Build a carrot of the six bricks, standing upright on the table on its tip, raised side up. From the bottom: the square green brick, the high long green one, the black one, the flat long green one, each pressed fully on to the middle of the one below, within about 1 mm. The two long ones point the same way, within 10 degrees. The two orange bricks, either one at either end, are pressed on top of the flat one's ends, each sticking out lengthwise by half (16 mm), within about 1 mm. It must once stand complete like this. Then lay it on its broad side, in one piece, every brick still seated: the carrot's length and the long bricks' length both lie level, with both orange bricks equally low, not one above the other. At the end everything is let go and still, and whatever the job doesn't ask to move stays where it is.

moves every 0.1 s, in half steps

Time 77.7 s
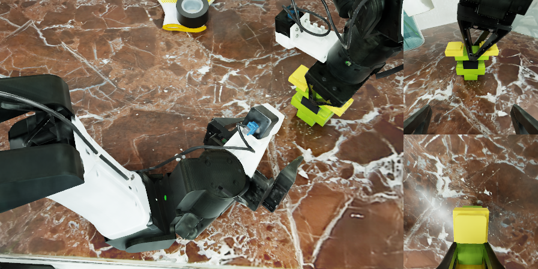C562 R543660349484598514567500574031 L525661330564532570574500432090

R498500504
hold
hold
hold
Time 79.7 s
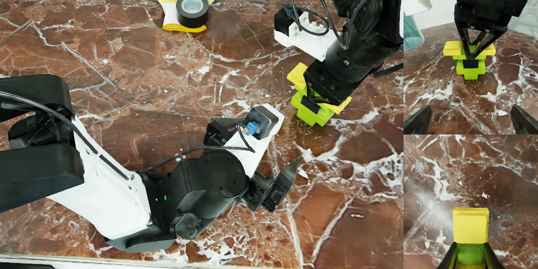C562 R543661350484597516567499574031 L525661330564533570574500432090

R505518488
R505518488
R505518488
R503518486
R503520486
R505518488
R505518488
R505518488
R503518486
R503518486
R503518488
R505518488
R505518488
R503504490
R502488494
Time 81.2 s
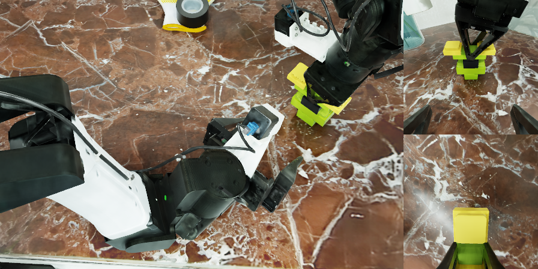C562 R543661350484597517567498574031 L525661330564533570574500432090

R502488494
R502488496
R502492498
R502494498
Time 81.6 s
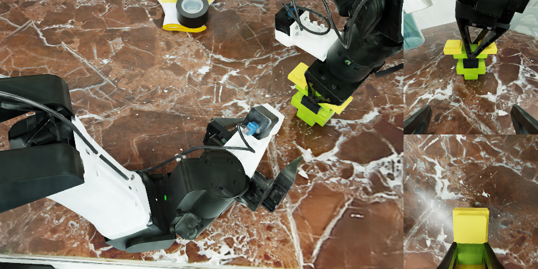C562 R543660350484597515567499574031 L525661330564533570574500432090

R502494498
R500494498
R500494500
R500496500
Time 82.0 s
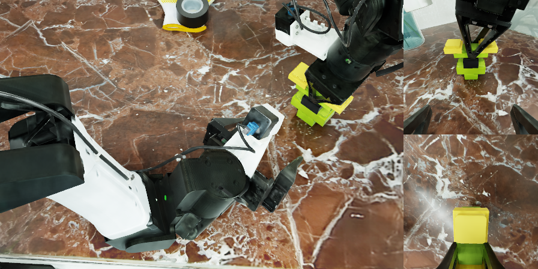C562 R543659349484598515567499574031 L525661330564533570574500432090

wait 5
R500504500
R500506500
R500506500
R500506500
R500506500
R500506500
R500506500
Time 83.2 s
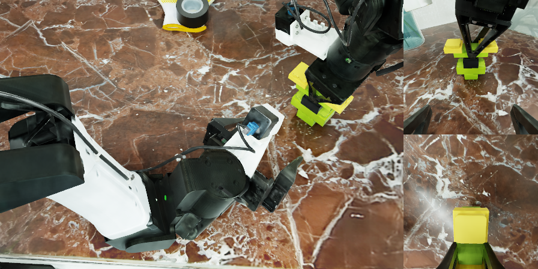C562 R543659350484598515567499574031 L525661330564533570574500433090

R500506500
R500506498
R500506496
R500504496
